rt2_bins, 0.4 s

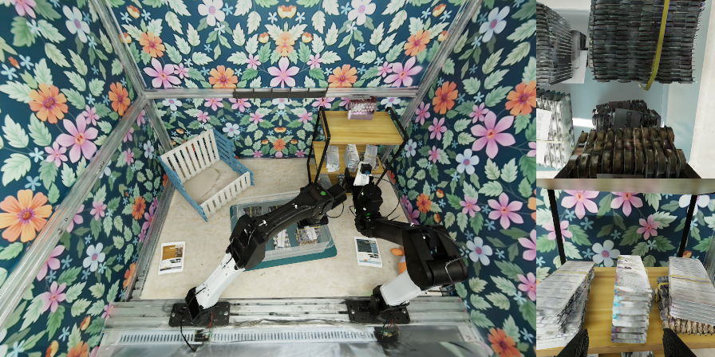R 459 -281 221, 100 -9 0, -9 -100 2, 58. L 287 -87 118, 23 1 -97, 16 -99 3, 64. Camera -120 73 885, 63 -1 -77, -1 -100 0

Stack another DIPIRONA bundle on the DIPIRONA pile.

0 128 128 128 128 128 128 95 128 128 129 128 128 129 112
